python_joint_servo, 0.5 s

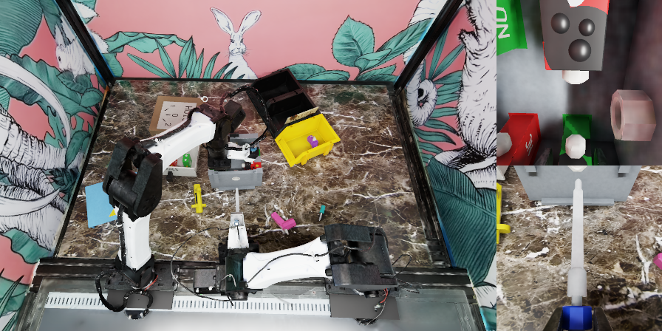R joints 94 109 68 -48 50 88, 107 38 72, 76 6 -65, 7 -100 0, 21. L joints -32 116 92 -64 -2 53, 329 101 72, 2 1 -100, -100 -7 -2, 31. Camera -97 6 875, 47 1 -88, 2 -100 0
right.servo_j([1.640, 1.902, 1.192, -0.829, 0.866, 1.540])
right.gripper.move(0.021)
left.servo_j([-0.552, 2.021, 1.598, -1.124, -0.034, 0.925])
left.gripper.move(0.031)

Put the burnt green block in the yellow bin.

right.gripper.move(0.000)
left.servo_j([-0.567, 2.034, 1.620, -1.118, -0.001, 0.916])
left.gripper.move(0.018)
